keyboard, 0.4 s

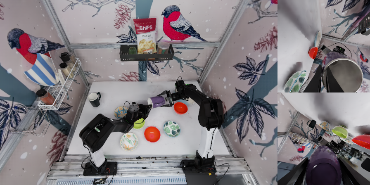R 150 704 513, -94 32 -10, 26 51 -82, 71. L 80 726 478, 73 20 65, 1 -96 28, 8. Camera 881, -1 76 65, 100 1 0

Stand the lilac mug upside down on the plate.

R> d1 f1 x7 L> d1 r1 z24
